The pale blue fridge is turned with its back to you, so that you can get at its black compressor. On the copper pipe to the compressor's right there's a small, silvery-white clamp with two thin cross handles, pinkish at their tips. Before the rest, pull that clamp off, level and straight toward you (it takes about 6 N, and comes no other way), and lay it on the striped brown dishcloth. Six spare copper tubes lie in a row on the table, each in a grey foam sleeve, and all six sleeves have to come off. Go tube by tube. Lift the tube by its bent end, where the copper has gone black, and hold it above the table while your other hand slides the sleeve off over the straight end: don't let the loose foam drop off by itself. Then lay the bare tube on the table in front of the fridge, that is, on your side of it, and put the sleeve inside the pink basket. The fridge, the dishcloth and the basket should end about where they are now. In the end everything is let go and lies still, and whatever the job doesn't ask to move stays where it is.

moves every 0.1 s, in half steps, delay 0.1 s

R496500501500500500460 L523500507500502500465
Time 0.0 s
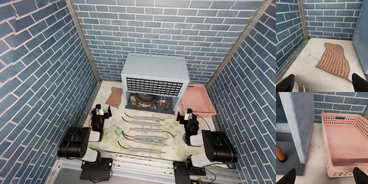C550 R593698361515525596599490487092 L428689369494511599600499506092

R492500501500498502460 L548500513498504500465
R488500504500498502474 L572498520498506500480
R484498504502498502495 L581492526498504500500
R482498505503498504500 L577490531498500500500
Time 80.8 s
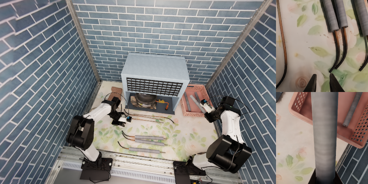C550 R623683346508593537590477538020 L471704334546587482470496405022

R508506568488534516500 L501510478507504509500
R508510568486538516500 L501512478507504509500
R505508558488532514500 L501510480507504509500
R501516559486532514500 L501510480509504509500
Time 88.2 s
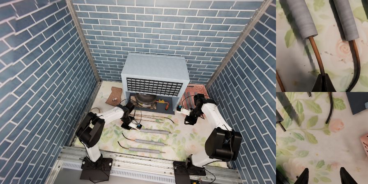C550 R586694339485599504550504586051 L486714333531594483455499411005

R439506483509466505500 L553472541
R438506489509466505500 L552476537497502496496
R445504496509470505500 L547478527495502497496
R447504498507470505500 L549480527493502497496
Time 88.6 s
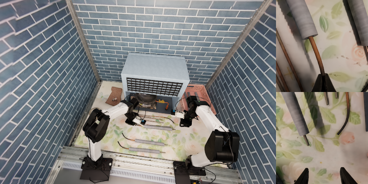C550 R576697336485599502534504594051 L494711340531594483453500412005

R453502497507474505500 L542482524495500497496
R461502498505480505500 L535484517495500495496
R467504497503482506500 L530484512493500495496
R471502498503484506500 L528484510493498495496
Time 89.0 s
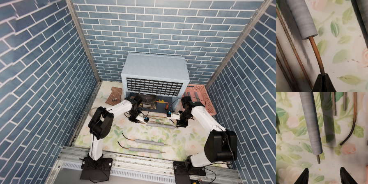C550 R570699336484599502524502597051 L499711344530594482451499413005

R475502498501486506500 L528484512495498495496
R477504495501488506500 L527484508495500495496
R475506496499488506500 L527484508495500495496
R475508496499488506500 L527486508495500495496
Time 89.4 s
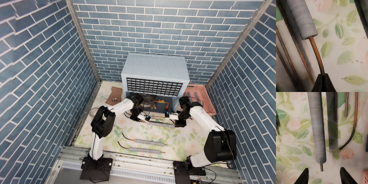C550 R568700337484599502519501598051 L501710346530594482451499413005

R479504495499490506500 L523488505495498495496
R485502494499492504500 L518488501495498495496
R489500494499494504500 L514488500495498495496
R491500493497494505500 L514488500495498493496
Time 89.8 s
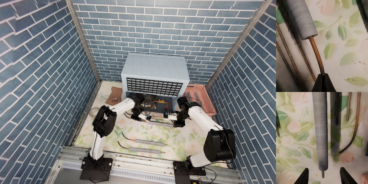C550 R566700337484599502516500599051 L502710346530594482450499413005

R493500493497496505500 L514488502495498493496
R493498493497496505500 L514488502495498493496
R493498495499496504500 L512490502497498494496
R493496497 L506494499
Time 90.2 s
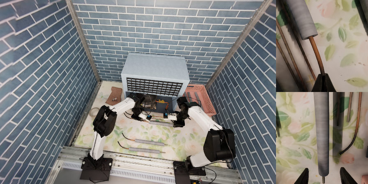C550 R566700337483599502515501599051 L504709347532593481450499413005

R496498499 L502498498
hold
hold
hold
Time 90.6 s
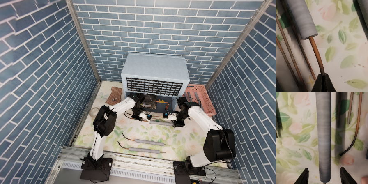C550 R565700337482598501514501599051 L504709346533592480451499413005

hold
R494528501
R486556504
R487558506
R490546512
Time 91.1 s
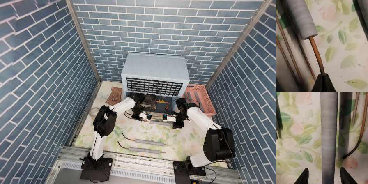C550 R564705335482598499512503599051 L504709346533592480451499413005

R495528519506504501500
R496516517506504501462
R499512510504506501462
R499508506502506500480
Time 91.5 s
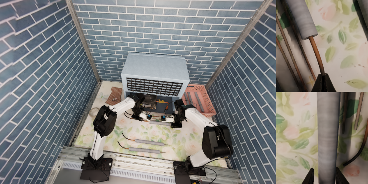C550 R563709337482598501511501599020 L504709346533592480451498413005

R500506502500504500493
R500506502500504500494
R500506502500504500494
R526506498500504500504 L477500505
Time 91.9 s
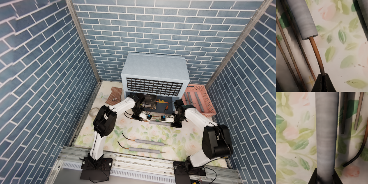C550 R562709337482598501511501599020 L504709346533592480451498413005

R552506494 L453500507
R577502491 L428498509
R592496490 L411488515
R594492490 L405480516506502497496
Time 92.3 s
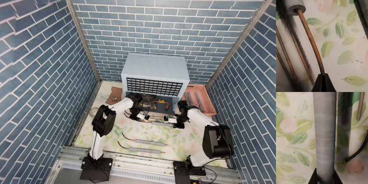C550 R569711336481598500514503599020 L498711347532592478452496412005

R569492490 L429478511506504499496
R570490484502494498500 L428482507504504499496
R578490482501494496500 L424484505
R592490478499494496500 L408486506
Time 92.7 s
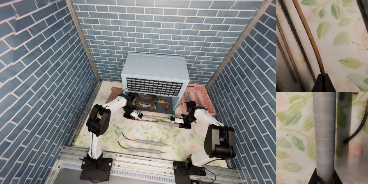C550 R583711336480598502516501599020 L486711350534592479453497412005

R570490484499492496500 L428482503502506500496
R570490484499490496500 L441482501502506500496
R577492485499488496500 L455484497504508499496
R592492482497490496500 L453484497504506499496
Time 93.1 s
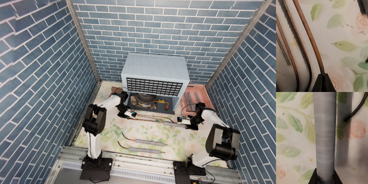C550 R594711334480598503516500599020 L476710351534592479453498412005

R575492487497492496500 L459484496
R545490491499490496500 L471484494
R523490493497488496500 L484486490
R515490492498490498500 L490486487
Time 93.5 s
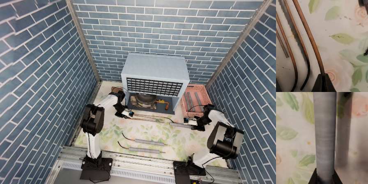C550 R603711333480598503516500599020 L472710352535592480453499412005

R513490494498492498500 L490486489
R538474494497504496500 L493510505504504501496
R560456495497514496500 L495536523510504501496
R558458495497512496500 L496540527510502501496
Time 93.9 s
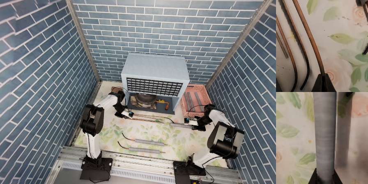C550 R606709333480598504518499598020 L472710352535592481451500413005

R554450498496522499500 L496562531510502501496
R546446495492530501500 L498582531510502502496
R552434507492542501500 L497586523507500503496
R551426515494550501500 L496576517
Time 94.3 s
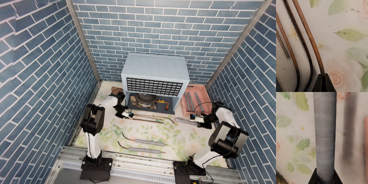C550 R615701336482598508531497595020 L472718354535592484450504413005

R543432528492552503500 L498552516
R536440535490554503500 L498538516
R529454546491556505500 L498532510
R524460553491558505500 L495530507
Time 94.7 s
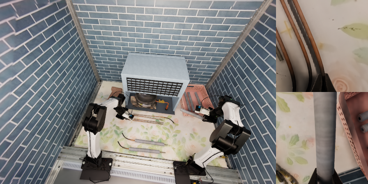C550 R622691344485598513553497585020 L472721356536593487450507414005

R521470562493558505500 L494526503496500503515
R518474570492558503500 L494524503496500503515
R519482572494558503500 L494522503496500503512
R521486574494560501500 L494520503
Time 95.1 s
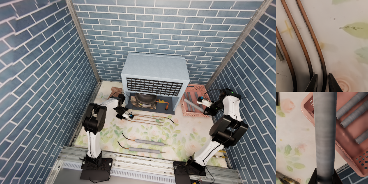C550 R625688355486598515571499570020 L472722356536593487450507414019

R525494571494560501500 L490496499
R527500571494560499500 L484468498
R525514561494556499500 L484450476
R523524549494552499500 L489434455498500502500
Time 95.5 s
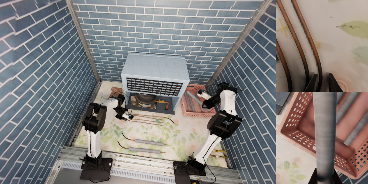C550 R628688370490598517589501546020 L471722354535592484450504413019

R522526537494546499500 L496430446
R523530535497542496500 L503448425499498504510
R526534537499542496500 L509470412495498505510
R526536537501540494500 L514482405491498507505
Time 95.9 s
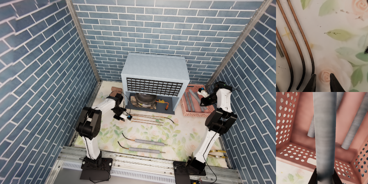C550 R630694375491598515596505527020 L470712345535593486450506414028

R526544539501540494500 L513486411493496507500
R526548539503540493500 L512490415495494507500
R526548537503538492500 L510496418497492507500
R528562536503532492500 L513506421499492506500
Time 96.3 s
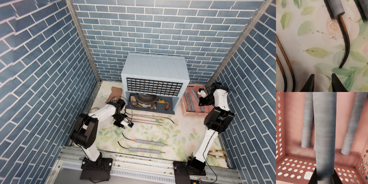C550 R631701379494599516600505509020 L472710330533593481449501414028

R528570536501526494500 L512514431499492506500
R527572534501522494500 L511520440501492504500
R524556527501516494500 L511516462503492504500
R522542525503510492500 L508518483505492503500
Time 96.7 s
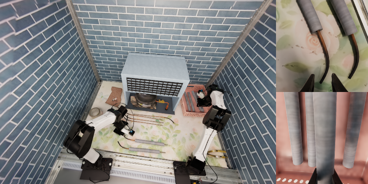C550 R633712383496599515600505498020 L474713317531593478449497414028

R519532521505506491500 L508520499504492501500
R519532519503504492500 L506524501504494501500
R516534516501502494500 L504522501504496501500
R516532514501502494500 L506520501
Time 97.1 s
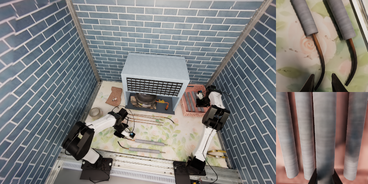C550 R634716385497599516600504496020 L474715316531593479451497413028

R516526514501502494500 L504520501
R516518514503502493500 L504520499
R516520512501500494500 L504522499
R514522512501500494500 L504522499501496504500
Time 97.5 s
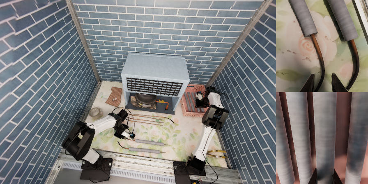C550 R635719386497599516600504496020 L474717316532593480451498413028

R514518510501500494500 L502518500
R514510510501500494500 L502516500
R513504508501500494500 L500512500
R511504506501500494500 L500510502
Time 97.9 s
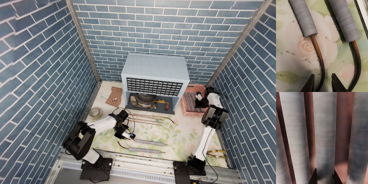C550 R635722386497599516600504496020 L475718315532593481451499413028

R513502506501500494500 L500510500
R513502506501500494500 L500510500
R511502506 L500510500
R509502505 L500506500
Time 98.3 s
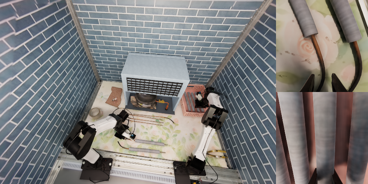C550 R635722387497599517600503496020 L475719315531593481452498412028

R507500503
R504500501
hold
hold
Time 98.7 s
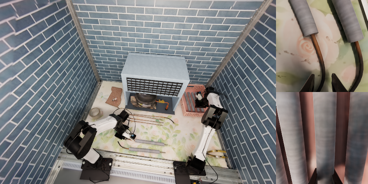C550 R636722388499599517600502495020 L475719316530593481453498412028

hold
hold
R500500498500500500514 L500508498
R500500498500500500512 L502518498
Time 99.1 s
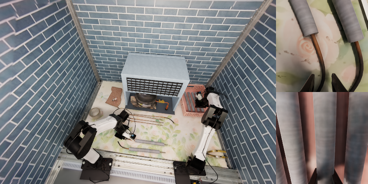C550 R636722388499599517600501495021 L475719316530593481452498412028

R498498498500500500509 L502522498
R498496498 L502522500
R495472491 L503518504
R489448483 L503516506
